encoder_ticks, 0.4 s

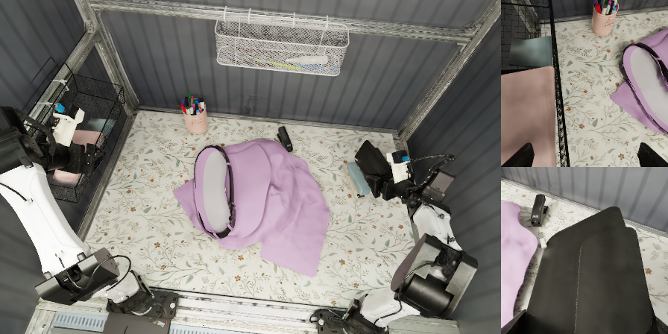R joints -27 94 60 -8 -46 -34, 427 -379 176, 77 42 -47, 48 -88 0, 84. L joints 40 84 112 -88 31 40, 282 429 370, 66 -12 -74, -15 -99 2, 78. Camera -97 4 971, 53 3 -85, 10 -100 3
1739,3113,2727,1953,1522,1666,84,2504,3007,3327,1049,2400,2498,78

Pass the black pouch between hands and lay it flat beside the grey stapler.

1683,3207,2694,2127,1605,1754,77,2621,3116,3404,993,2431,2612,78
